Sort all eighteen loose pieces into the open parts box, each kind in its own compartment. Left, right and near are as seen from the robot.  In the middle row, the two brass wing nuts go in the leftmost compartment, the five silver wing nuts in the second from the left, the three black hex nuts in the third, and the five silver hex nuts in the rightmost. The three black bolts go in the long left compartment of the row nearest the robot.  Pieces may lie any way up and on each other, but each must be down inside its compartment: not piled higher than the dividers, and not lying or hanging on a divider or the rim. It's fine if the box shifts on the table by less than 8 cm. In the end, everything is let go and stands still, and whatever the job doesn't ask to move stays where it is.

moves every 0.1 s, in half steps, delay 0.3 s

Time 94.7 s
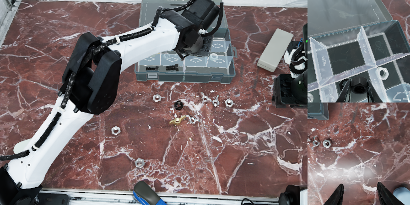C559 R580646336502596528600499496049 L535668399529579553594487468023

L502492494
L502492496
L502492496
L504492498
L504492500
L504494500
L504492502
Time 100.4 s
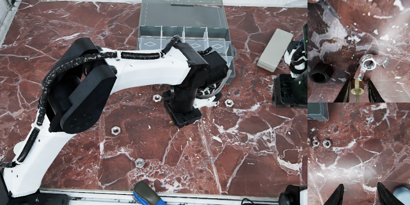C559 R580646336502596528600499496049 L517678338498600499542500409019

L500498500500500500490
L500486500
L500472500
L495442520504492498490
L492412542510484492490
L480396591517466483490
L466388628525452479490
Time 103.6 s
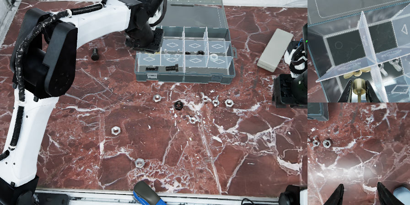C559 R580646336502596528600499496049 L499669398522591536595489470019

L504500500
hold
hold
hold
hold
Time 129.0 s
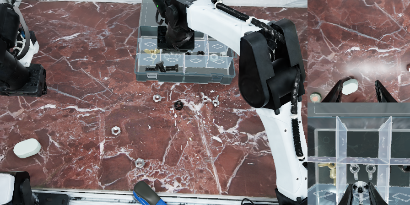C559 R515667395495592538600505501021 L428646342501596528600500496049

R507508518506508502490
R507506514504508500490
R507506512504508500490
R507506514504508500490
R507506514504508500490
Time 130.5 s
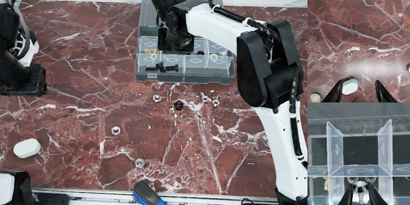C559 R515669398496591542600506497021 L428646342501596528600500496049

R500498500500500500514
R500498500500500500506
hold
hold
hold
hold
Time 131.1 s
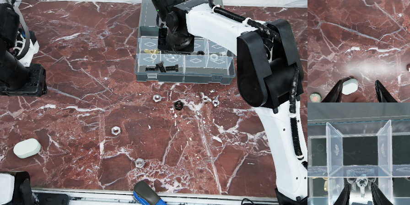C559 R515669398496590542600506497027 L428646342501596528600500496049

hold
R500484496
R500470494
R503430482498496500509
R507390472498494498509
R532378426491464488506
R557372389489436481500
R577404354487408477500
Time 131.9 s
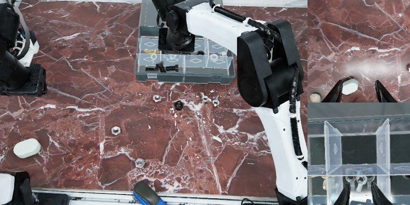C559 R516668396498592539600504497035 L428646342501596528600500496049

R591446345483396475500
R581502358483394479500
R566536373483396485500
R538552412492414492500
R516552449500432502500
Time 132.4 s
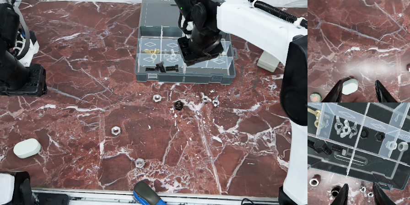C559 R533656369499597525591491541035 L428646342501596528600500496049

R494532490508456508500
R485514511513472511500
R479492523515484511500
R481488521513490511500
R483486515508492510500
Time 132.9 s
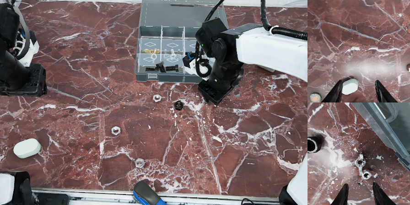C559 R542670353499599513569492572035 L428646342501596528600500496049

R486486509506494510500
R488486507504494508500
R488486505504496508500
R488486505504496508500
R490486504504496508500
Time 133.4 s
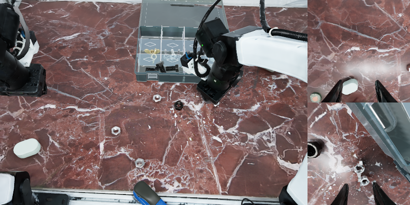C559 R541670355497599516567490573035 L428646342501596528600500496049

R492488504504498506500
R496490502
R498494502
hold
hold
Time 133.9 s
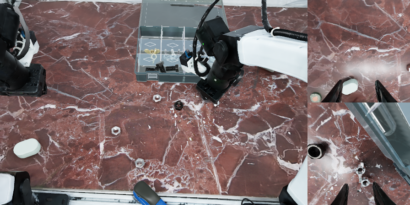C559 R539669356493598518566491574035 L428646342501596528600500496049

hold
R500516504500496498500
R500530508500492498500
R498542510500492498500
R498554510500494496500
R498554508498496496500
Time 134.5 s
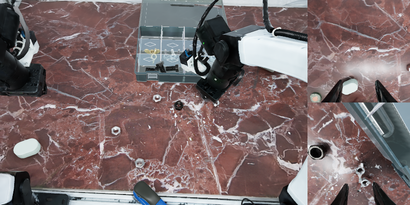C559 R539669356492598519565491575035 L428646342501596528600500496049

R498548504
R498534506
R500528504
R500526500
R502526498494500496500
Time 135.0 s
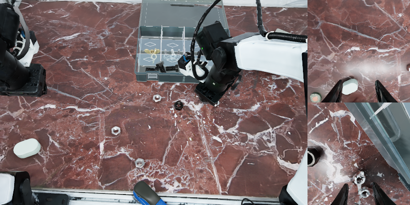C559 R539674358492598520563490577035 L428646342501596528600500496049

R504526496494500496500
R504524496494500496500
R504522496494500496500
R504518496496500496500
R502512498
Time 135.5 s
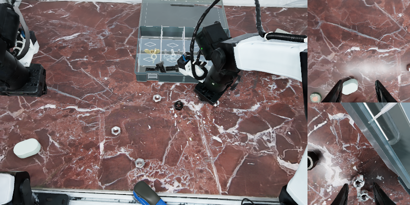C559 R538675358492598520563490577035 L428646342501596528600500496049

hold
hold
hold
hold
R502500500500500498474
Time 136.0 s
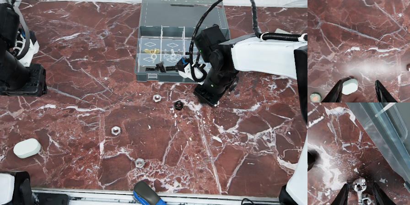C559 R539677358492598518563491577035 L428646342501596528600500496049

R502500500500500498474
R502500500500500498486
R500500498500500500490
R500500498500500500490
R500500498498500500490
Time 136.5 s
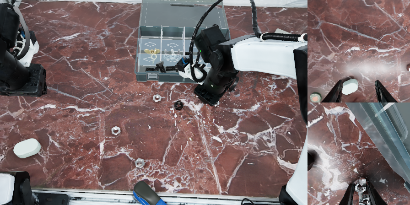C559 R539677358493598518563490577020 L428646342501596528600500496049

R502486496
R504472494
R494434504500504502490
R487394517500510506490
R457364562505528518490
R436352593507544530490
R415386614502560540490
R405440615492568544490
R407492605482570547490
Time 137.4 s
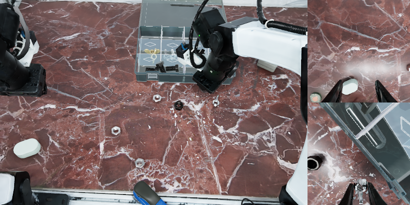C559 R534660368490597523570490571020 L428646342501596528600500496049

R409510601480568549490
R424514580486558543490
R435514565490546539490
R458516534493530528490
R469516524499518522490
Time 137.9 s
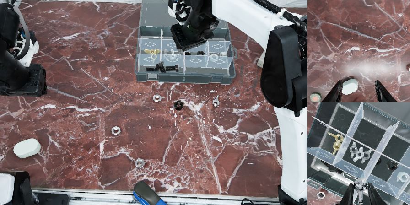C559 R518659392478594527592511539020 L428646342501596528600500496049

R477518515505510516490
R481526513505506514490
R483522513505504512490
R479510517507502514490
R481504515507502512490
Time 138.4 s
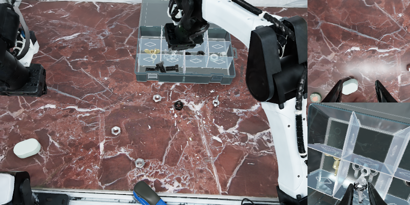C559 R515667394475593525595518526020 L428646342501596528600500496049

R483502511504502510490
R486500507502502508490
R488498507502502508490
R488498505502500506490
R490498504500500506490
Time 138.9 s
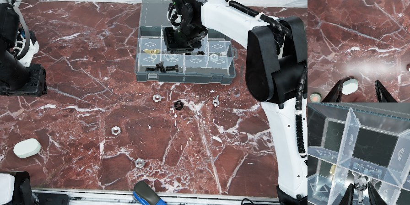C559 R514669396473592528594520526020 L428646342501596528600500496049

R492498502
R492496502
R494496504
R494496502
R496494502
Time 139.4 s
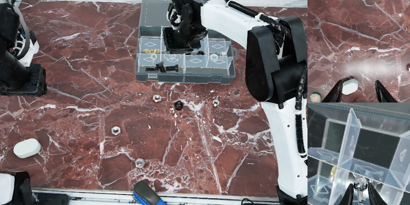C559 R514670396471592528594522525020 L428646342501596528600500496049

R496494502
R498494502
R498494502
R498494502
R500494502
R500496502
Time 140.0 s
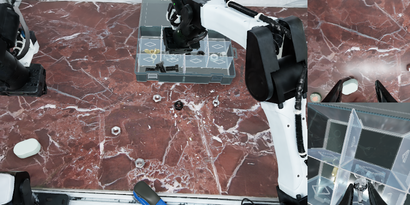C559 R513670396470591528594523525020 L428646342501596528600500496049

hold
hold
hold
hold
hold
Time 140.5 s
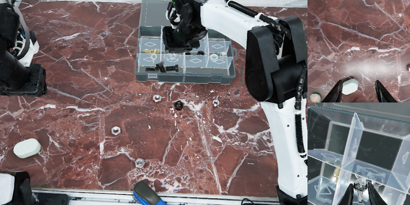C559 R513669397470591529594523526020 L428646342501596528600500496049

R502500498500500500514
R502500500500500500506
hold
hold
hold
hold
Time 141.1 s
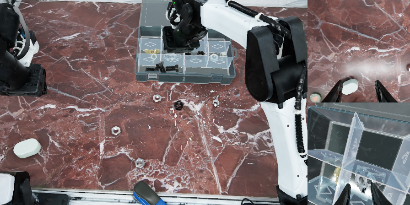C559 R513669397470591528594523526026 L428646342501596528600500496049

hold
R502490498
R504478496
R510444492
R512408489
R536392454500516494520
R562386417497530488520
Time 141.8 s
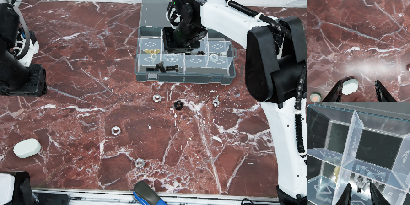C559 R513669396470592527594523525026 L428646342501596528600500496049

R590414379493546480511
R604448367493556476500
R606494365495560474500
R606522367495562472500
R597536389503560474500
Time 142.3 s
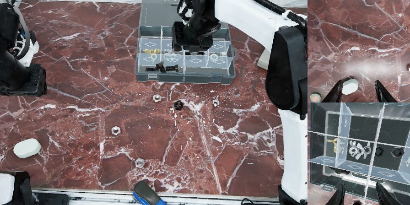C559 R524654380481595527598517508045 L428646342501596528600500496049

R586536412511556477500
R563538443515546483500
R548540464515536487500
R528528491516524491500
R516516503516516495500
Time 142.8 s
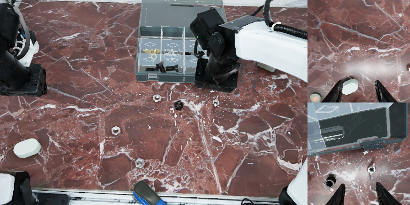C559 R542665353505598521597500476045 L428646342501596528600500496049

R509500512516510497500
R506496510512506497500
R508494504510504496500
R510492502508504496500
R510494500506502494500
